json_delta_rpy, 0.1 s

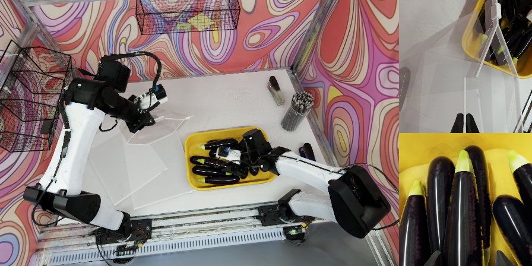R 202 -104 54, 21 66 -72, 96 -27 3, 51. L 279 145 293, 19 -43 -88, -91 -42 1, 1. Camera -114 14 865, 50 -3 -86, -10 -99 -3

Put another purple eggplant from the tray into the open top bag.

{"right": {"position": {"x": 0.2, "y": -0.6, "z": -0.6}, "rotation": {"roll": 0.0, "pitch": 0.2, "yaw": 0.0}, "grip": 0.58}, "left": {"grip": 0.00}}
